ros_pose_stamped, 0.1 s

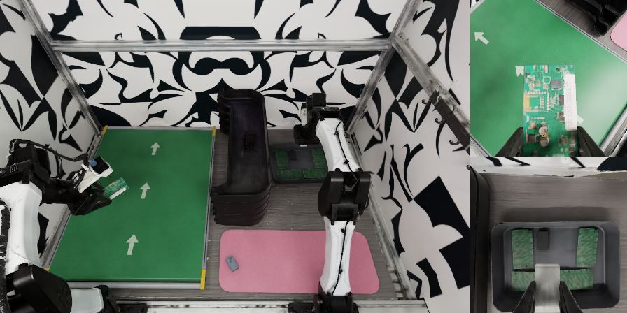R 555 -308 154, 42 -2 -91, 2 -100 3, 21. L 273 324 239, 37 -44 -82, -77 -63 -1, 47. Camera -104 -43 911, 61 -1 -79, -1 -100 1
right_pose: {position: {x: 0.5551, y: -0.3082, z: 0.1536}, orientation: {x: 0.976, y: 0.014, z: 0.217, w: 0.011}}
right_gripper: {position: 0.0211}
left_pose: {position: {x: 0.2728, y: 0.3239, z: 0.2388}, orientation: {x: 0.862, y: -0.409, z: 0.273, w: 0.125}}
left_gripper: {position: 0.0466}

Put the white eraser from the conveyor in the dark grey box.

right_pose: {position: {x: 0.5770, y: -0.3275, z: 0.1318}, orientation: {x: 0.972, y: 0.016, z: 0.235, w: 0.000}}
right_gripper: {position: 0.0145}
left_pose: {position: {x: 0.2729, y: 0.3240, z: 0.2390}, orientation: {x: 0.862, y: -0.409, z: 0.273, w: 0.124}}
left_gripper: {position: 0.0356}
